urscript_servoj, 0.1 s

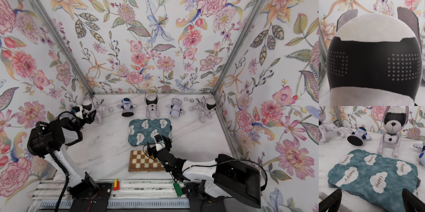R joints 63 83 21 41 36 12, 243 -35 115, 87 41 -29, 43 -90 1, 96. L joints 32 123 49 68 49 -1, 470 443 113, 95 -30 -5, -30 -95 8, 59. Camera -52 -59 796, 64 0 -77, 0 -100 0
servoj([1.1058, 1.4423, 0.3621, 0.7098, 0.6275, 0.2069]) # right
rq_move(3) # right
servoj([0.5505, 2.1446, 0.8574, 1.1923, 0.8521, -0.0117]) # left
rq_move(99) # left

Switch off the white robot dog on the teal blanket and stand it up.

servoj([1.1101, 1.4418, 0.3646, 0.7089, 0.6352, 0.2104]) # right
rq_move(0) # right
servoj([0.5459, 2.1956, 0.8703, 1.3081, 0.9267, -0.0040]) # left
rq_move(207) # left
